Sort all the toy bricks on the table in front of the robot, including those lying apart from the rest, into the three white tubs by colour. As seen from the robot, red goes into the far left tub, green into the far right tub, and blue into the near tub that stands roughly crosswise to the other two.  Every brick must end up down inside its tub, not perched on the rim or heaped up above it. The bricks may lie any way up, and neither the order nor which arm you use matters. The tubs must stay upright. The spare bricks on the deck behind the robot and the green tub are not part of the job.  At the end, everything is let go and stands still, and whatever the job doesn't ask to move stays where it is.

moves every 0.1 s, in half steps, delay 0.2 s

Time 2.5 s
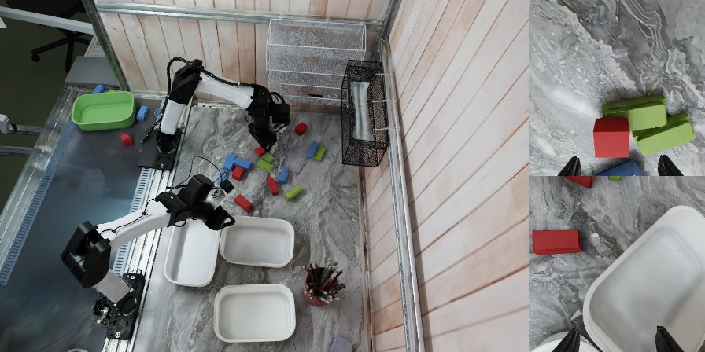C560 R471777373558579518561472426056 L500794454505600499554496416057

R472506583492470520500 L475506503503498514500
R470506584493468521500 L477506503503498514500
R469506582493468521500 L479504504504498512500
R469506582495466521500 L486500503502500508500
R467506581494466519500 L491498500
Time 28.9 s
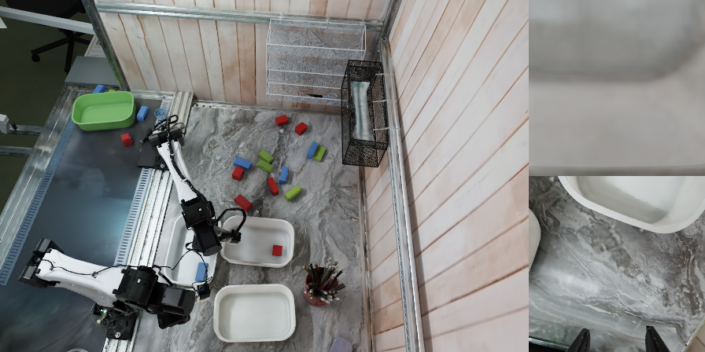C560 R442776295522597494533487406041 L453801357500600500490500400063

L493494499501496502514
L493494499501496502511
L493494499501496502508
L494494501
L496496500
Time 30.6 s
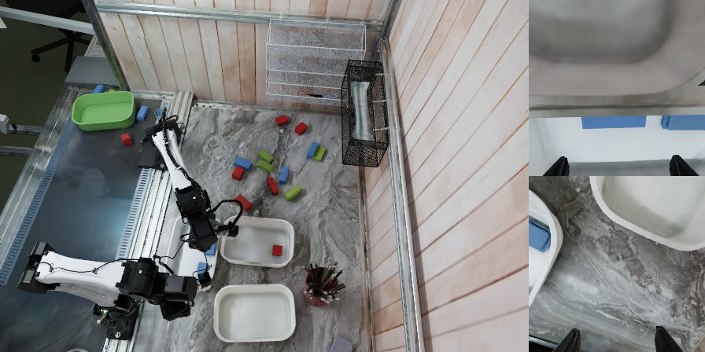C560 R443775303523597498541488410055 L452789356503600492492492401073

R530490579504494496500 L554444556487506482515
R536488582505494493500 L570444555484508477515
R538486582507496492500 L574456555487510473508
R540486581509498491500 L576470558488512472500
R541486582509496491500 L577478556491514473500
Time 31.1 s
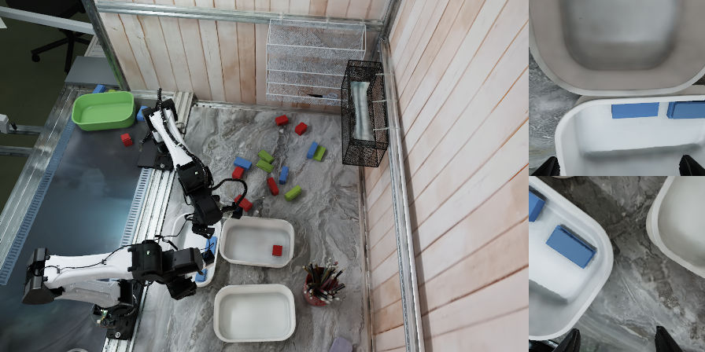C560 R445776318521598503550491414055 L458779366508599486492487401087

R541484587509496491500 L579480557493514472500
R542484589511494490500 L580478554493514472500
R542484589511494490500 L579476557492514470500
R540486590511494490500 L578476558494514470500
R540486594513494489500 L578476559494514470500
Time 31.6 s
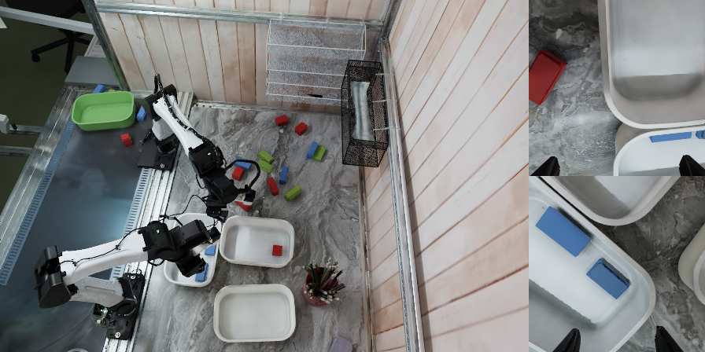C560 R449776334522597508557494418055 L469779380516598485487487402087

R541486596513492489500 L579476557494514470500
R541484596513492489500 L580476558497514470500
R542484598513492491500 L579476557497516470500
R540484599515490490500 L579476557497516470500
R539486601515490490500 L578476558497516470500
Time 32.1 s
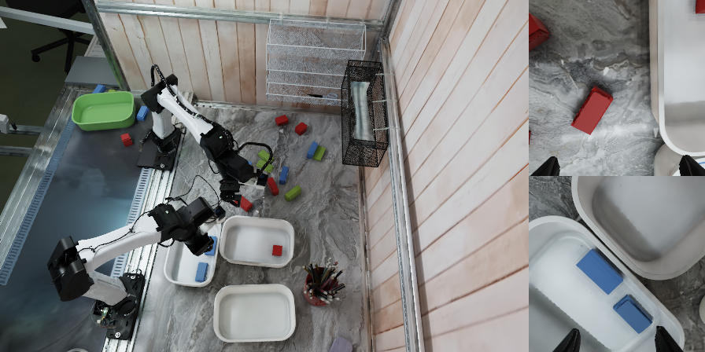C560 R454776351523596514564496423055 L481779393523596484482488402087

R535486603515490490500 L578474558497516470500
R536486605515490490500 L577472556497516470500
R536484605515488490500 L577472556497516470500
R535484603516488492500 L576472554497516470500
R535484606516488492500 L576472554497516470500
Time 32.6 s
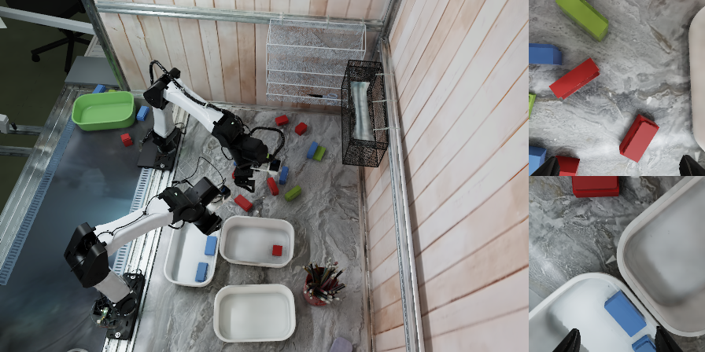C560 R459776368525595521570497429055 L494779407531594485478491403087

R533486607516488492500 L577472556497516470500
R533486607515488490500 L577476556499516471500
R532486605515486490500 L577478556499516471500
R532486605515486490500 L579480555500516473500
R530486606515486490500 L583484555500516473500
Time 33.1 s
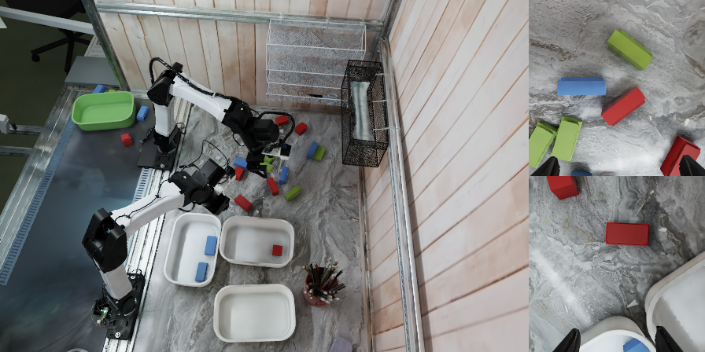C560 R464776386526592528576499435055 L505777421538591484474493404087

R531486607515484490500 L587484555500516473500
R529488608515484490500 L591478553501516470500
R528490607515484490500 L593472552500516469500
R526498606513484491500 L592470555500516469500
R524506602510482493500 L593470557500516469500
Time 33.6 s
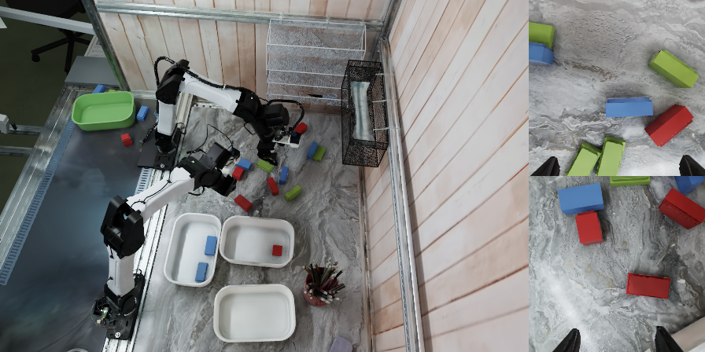C560 R470776403526590536581500442055 L516779434542589483470496405087

R521526592506482495500 L594474558501516470500
R517546579502482499500 L594476558501516470500
R510556564498482501500 L590478556502516472500
R506556548496484502500 L591490549503516474500
R499552534496484502500 L595500542502518477500
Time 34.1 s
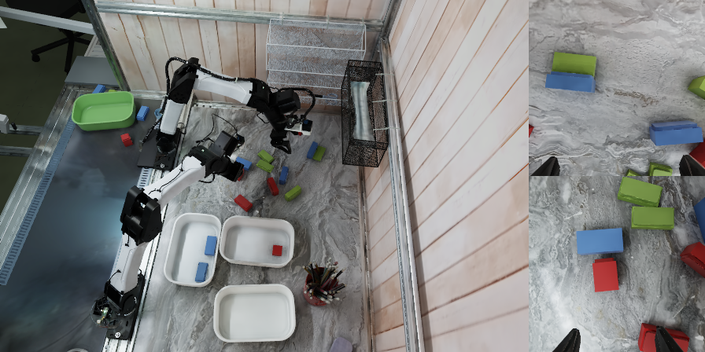C560 R474782420525588541586499449055 L529779447547586481466498406087

R497544526496486502500 L593508534503518479500
R497536521499488503500 L588522524502516486500
R499530521499492503500 L575526512502514490500
R498526519499494503500 L563526505501512493500
R500516518 L542516504501510493500
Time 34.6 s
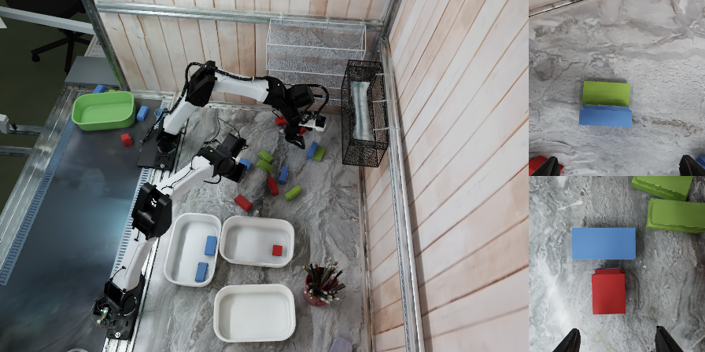C560 R475793423519590538589500455055 L543785454549585479461500408087

R498512514 L534512501500508496500
R497508513 L531508500500508496500
R498508514500496500500 L533504499501508493500
R498508514 L528508497500506496500
R498506514 L522508496500506496500
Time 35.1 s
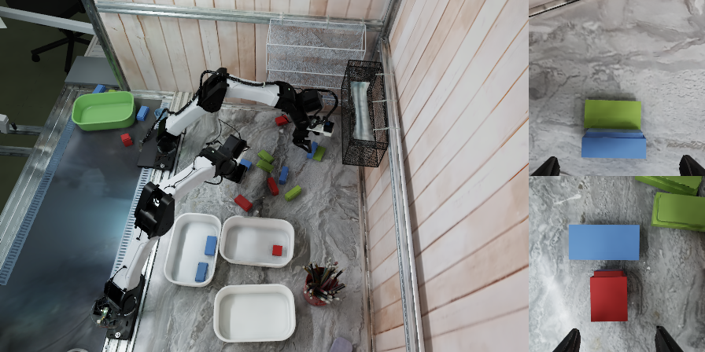C560 R475795423518591537590500456055 L549792454546586478458499409087

R497504513 L525504497499506494500
R497502513 L521500498501506493500
R497502513 L523500497501506493500
R496502511 L523500497501506493500
R495504507 L523502497501506493500
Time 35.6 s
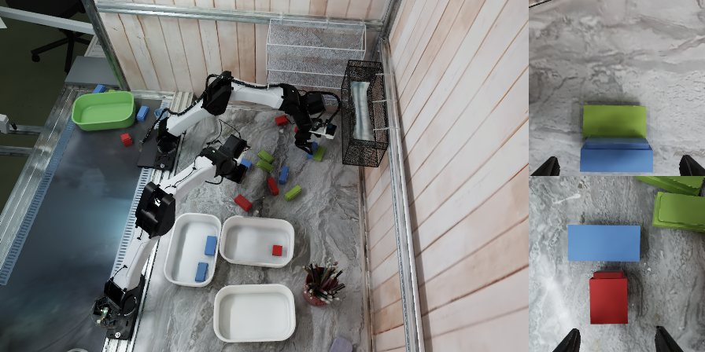C560 R475796424518591537590500456055 L551795454543587478458498409087

R498502505 L521500496501506493500
L518494496500506491500
L516490496500506491500
L518488496499506489500
L519488497501506488500
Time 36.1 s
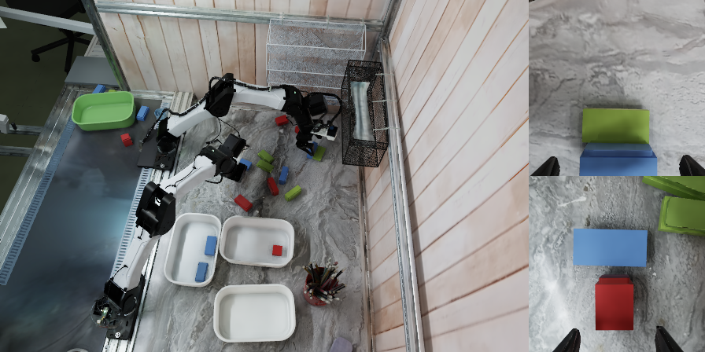C560 R475797425518591537590500457055 L552797454542588478458497409087

L519488497501506488500
L519488497499504489500
L517488498500504491500
L514490497500502491500
L511494499
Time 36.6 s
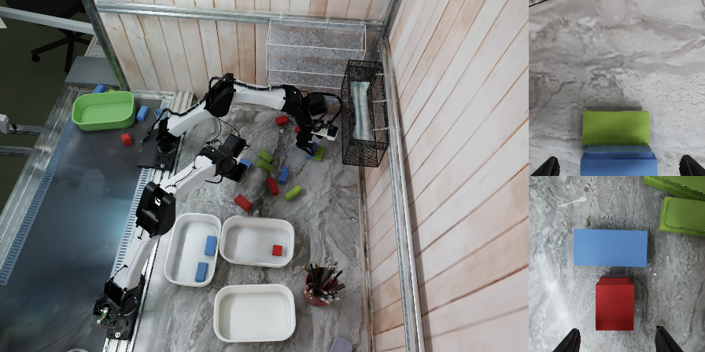C560 R475796425518591537590500457055 L552796454543587477457498410087

hold
hold
L494504501
L493506499
L493504499
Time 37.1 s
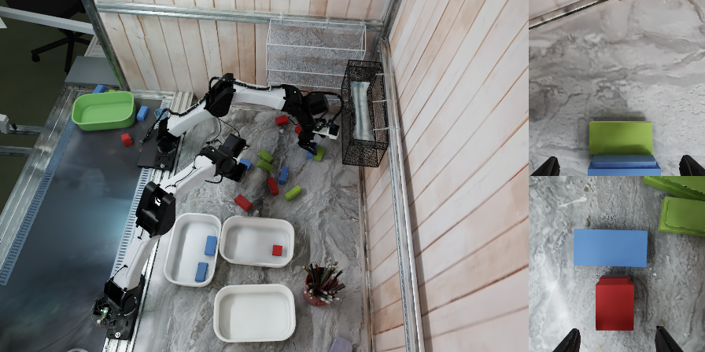C560 R475796425518591537590500457055 L555795454547585477456500410087

L496500500
L498496501
L498494501
L500494500
L500492500
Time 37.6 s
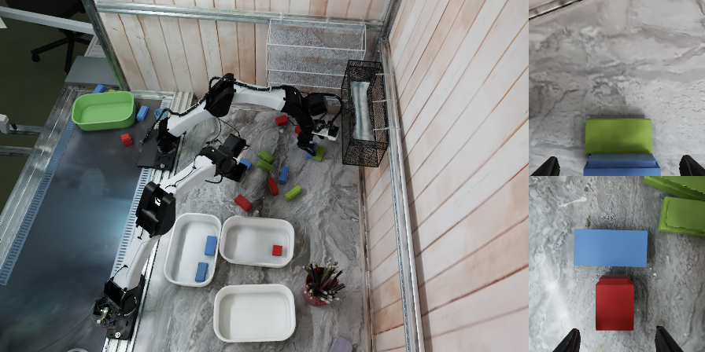C560 R475796425518591537590500457055 L554796454545586477456499410087

R500510504 L503508501
R501520511 L506522499500502500500
R502530513 L508532498
R503534514 L510540497
R503526514 L507546496
R502518517 L503554496
R502514517 L501554497
R504514516 L504550498
